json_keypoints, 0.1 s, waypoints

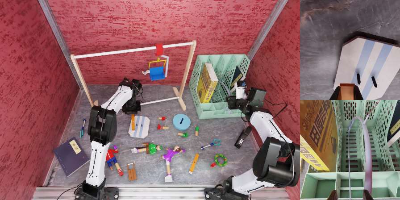R 450 -394 214, 83 5 -56, 6 -100 0, 30. L 418 163 89, 1 -1 -100, 10 -99 1, 16. Camera -119 73 890, 63 -1 -77, 0 -100 2
{"right": {"points": [350.4, -400.6, 281.5, 448.1, -369.5, 214.4, 451.2, -418.9, 214.3]}, "left": {"points": [416.7, 164.1, 209.2, 420.1, 144.4, 89.5, 416.4, 180.6, 88.9]}}

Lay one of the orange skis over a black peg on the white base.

{"right": {"points": [350.5, -401.1, 281.8, 447.9, -369.1, 214.5, 451.3, -419.1, 214.3]}, "left": {"points": [426.5, 141.1, 202.3, 425.9, 130.0, 82.4, 427.8, 149.9, 82.2]}}
